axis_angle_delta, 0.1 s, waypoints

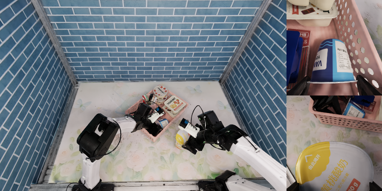R 203 -164 143, 29 39 -87, 81 -59 0, 85. L 336 -30 45, 24 -67 -70, -84 -51 20, 79. Camera -115 77 874, 64 -2 -77, -2 -100 1

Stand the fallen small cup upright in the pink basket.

right position: 0.0 -0.1 0.0; rotation: -0.77 0.64 0.00 0.5; gripper: 7.2
left position: 0.2 -0.3 -0.5; rotation: 0.82 0.11 0.56 1.0; gripper: 7.8
